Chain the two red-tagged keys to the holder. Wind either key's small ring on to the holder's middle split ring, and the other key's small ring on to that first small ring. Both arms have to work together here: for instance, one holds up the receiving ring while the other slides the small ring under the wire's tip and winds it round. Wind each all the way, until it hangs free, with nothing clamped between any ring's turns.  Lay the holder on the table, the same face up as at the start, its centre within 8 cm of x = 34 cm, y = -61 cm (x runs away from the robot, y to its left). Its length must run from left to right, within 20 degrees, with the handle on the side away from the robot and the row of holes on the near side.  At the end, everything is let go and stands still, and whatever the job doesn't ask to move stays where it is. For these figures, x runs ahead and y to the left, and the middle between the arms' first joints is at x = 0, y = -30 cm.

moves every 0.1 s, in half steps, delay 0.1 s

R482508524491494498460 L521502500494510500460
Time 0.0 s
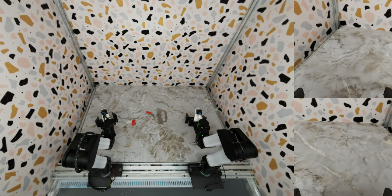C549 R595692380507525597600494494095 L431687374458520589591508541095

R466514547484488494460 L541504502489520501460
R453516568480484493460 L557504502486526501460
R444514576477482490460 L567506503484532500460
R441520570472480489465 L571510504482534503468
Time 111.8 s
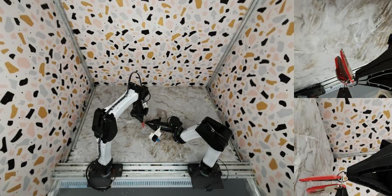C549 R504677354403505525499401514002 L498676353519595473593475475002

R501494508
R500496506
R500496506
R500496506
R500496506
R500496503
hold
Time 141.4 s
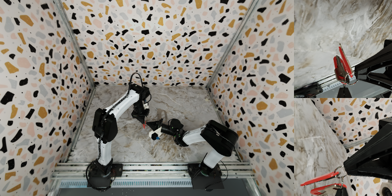C549 R506678353407509535508410543002 L500676351520593470593472475002

R508556467466490484499 L485502516506498502500
R507556468458488481499 L484502518507498504500
R507552468452488482499 L486500519507498504500
R508552470449488482499 L486500519507498504500
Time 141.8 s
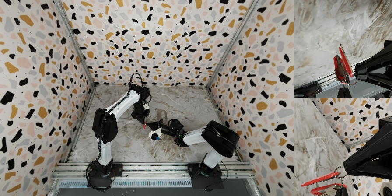C549 R506678352407511535508412547002 L500676351520593469593472475002

R508554470448488481499 L487500521509498502500
R508554470446486482499 L489500522509498502500
R509554468446486482499 L490500520507496501500
R511554467454486483499 L491498522507496501500
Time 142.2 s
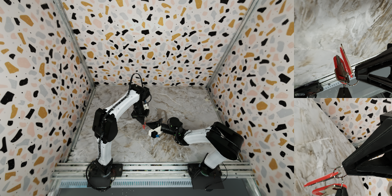C549 R506678352407517532505418558002 L500676350519593469593473475002

R511552467462488485499 L493498520508496499500
R512552465468488485499 L493498520507498498500
R511550467472488486499 L493498520507498498500
R511550467472488486499 L494498519506498500500
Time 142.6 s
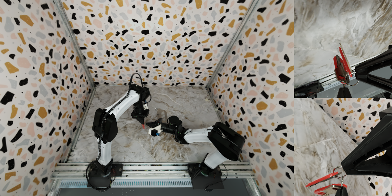C549 R506678352407519530505422562002 L500676351519593470593473475002

R512550465472488486499 L494498519507498498500
R512550465474488485499 L494498519506496500500
R512550465475488486499 L494498519506496500500
R508540475485488487499 L494498519506498500500
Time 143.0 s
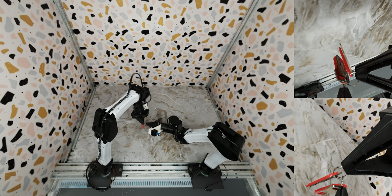C549 R506678352407519530504422563002 L500676351519593470593473475002

R506530484498488487499 L494498519506498500500
R502522491509486490499 L494498519507498498500
R500516497519488490499 L494498519507498498500
R496506504525488493499 L493498517506498500500
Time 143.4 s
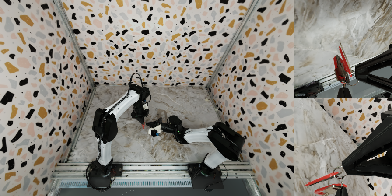C549 R505678353406519530502419559002 L499676351519593470593473475002

R495496509529488494499 L495498514
R495488512532490497499 L498498509
R494478516535490499499 L500496506
R498480511540492503499 L503496503
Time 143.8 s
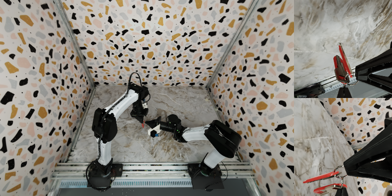C549 R504678355406517529498411545002 L498676353519594472593474475002

R498480509543492506499 L504496498
R502480504544494507499 L507496495
R503482500544494507499 L509498492
R506482500533496508499 L511498491
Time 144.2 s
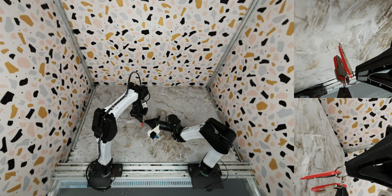C549 R503678356405511529498404527002 L497676354517595474594476475002

R506482500522496506499 L509498492
R507482498512496505499 L509498492
R507482498507498504499 L508498491
R506484500506498505499 L507498493
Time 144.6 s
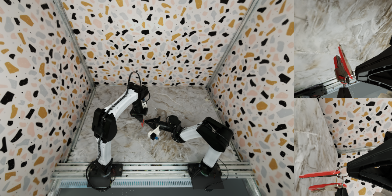C549 R503678356405508529498402521002 L497676354517595474594476475002

R504484498504498504499 L507500493
R504484498504498504499 L505500494
R503484500 L504500496
R503486500 L503500497
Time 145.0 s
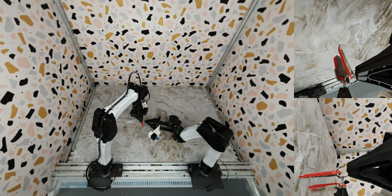C549 R503678356404508528498402520002 L498676354518595474594475475002

R501486501
R501486501
R500488503
R500488503
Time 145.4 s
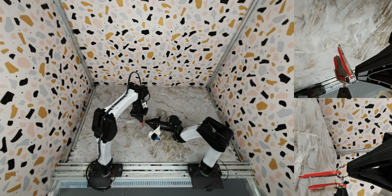C549 R504678356404507528498402519002 L498676354519594473593474475002

R500488503
R499488501
R499490501
R499490501
R499492501
R499490501
R499492501
R499492501
R499492501
R499492501
R499492501
R499494501
R499494501
R499494501
R499494501
R499494501
R502496504
R503496505
R506496505
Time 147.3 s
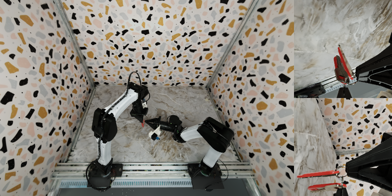C549 R504677356404507528498402519002 L498675354519594473593474475002

R506496505
R504498501
hold
R500498497
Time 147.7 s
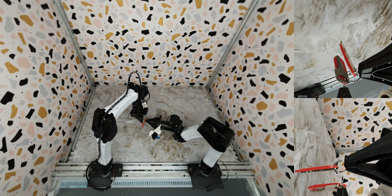C549 R505677357405507529499402519002 L498675354519594473593474475002

R500498497
R498498496
hold
hold
hold
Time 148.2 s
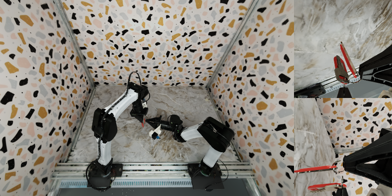C549 R505676357404506529499402518002 L498675354519594473593474475002

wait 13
R497504500
R494504500
R493504502
R492504503
R490504505
R492504503
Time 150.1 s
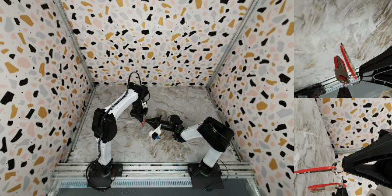C549 R505676357404506528499402518002 L498676354519594473593474475002

R493502502
R495502503
R495502503
R495502503
R496502502
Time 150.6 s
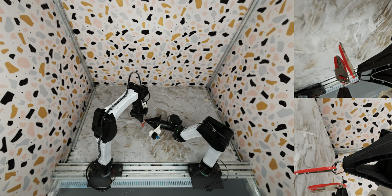C549 R504677357404506528499402518002 L498676354519594473593474475002

hold
hold
hold
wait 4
R499500499
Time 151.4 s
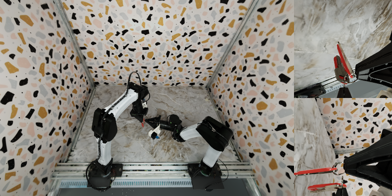C549 R504677358404506528499402518002 L498676354519594473593474475002

R498500496
R497500495
R497500495
R498500493
R498500493
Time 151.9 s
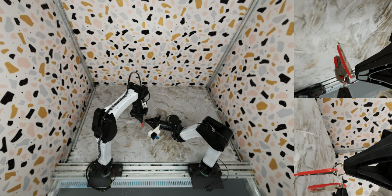C549 R503677357404506529499402518002 L498676354518595473593475475002

R498502493
R498500493
R498500493
R499500492
R499500492
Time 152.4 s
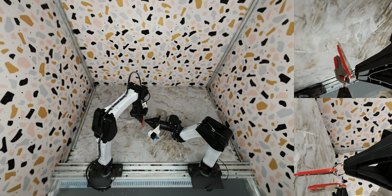C549 R503677357405506529499402518002 L498676354518595473594475475002

R500500494
R500500494
R501502496 L504500501
R501502496 L504500501
R501502496 L504500501
L504500501
L504500501
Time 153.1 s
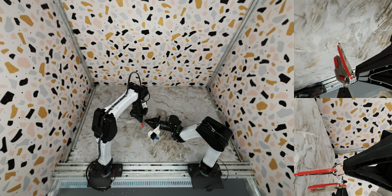C549 R503677357404506529500402518002 L497676353518595473594475475002

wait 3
R500504500
R499506501
R497506500
R497506500
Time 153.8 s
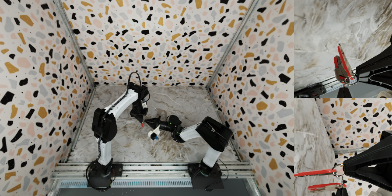C549 R503677357404506529500402518002 L497676354518595473594475475002

R499506501
R499506501
R499506501
R499506501
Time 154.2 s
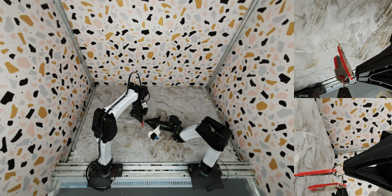C549 R503677357404505529500402518002 L497676353518595473594475475002

R500504500
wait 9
R499504499
R500506497
R500508497
R501510496
R501512496
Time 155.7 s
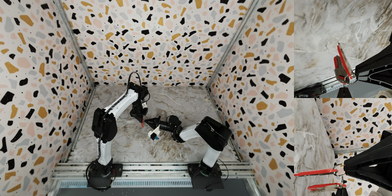C549 R503677357404505529500402518002 L497676353518595473594475475002

R501510493
R501510493
R501512493
R501514493
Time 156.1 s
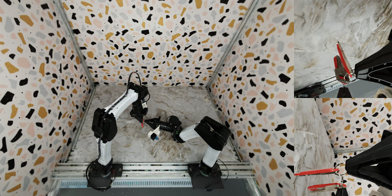C549 R503678357405505529500401517002 L498676353518594472594475475002

R501516493
R502518491
R502520491
R501520490
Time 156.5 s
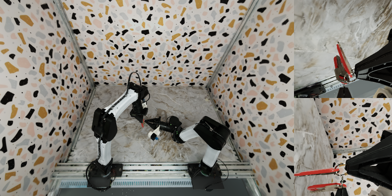C549 R503678356405504529501401516002 L498676353519594472593474475002

R502522491496500496499
R502522491496500496499
R502522491494498495499
R502522491494498495499
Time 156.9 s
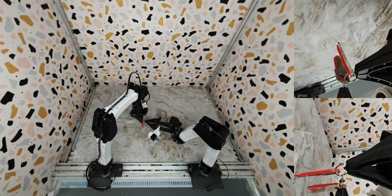C549 R504678356405503530502401515002 L498676353519594472593474476002

R501522493494498495499
R501522493494498495499
R501522493494498495499
R501522493494498495499
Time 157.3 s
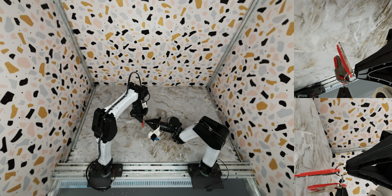C549 R504678356405502530502401515002 L498676353519594472593474476002

R501522493493498493499
R500520494493498493499 L497500503
R500520494493498493499 L497500503
R500520494494498495499 L497500503
R500520494494498495499 L497500503
R498514496494498495499 L497500503
R499508499494498495499 L497500503
R499504499494498495499 L497498503
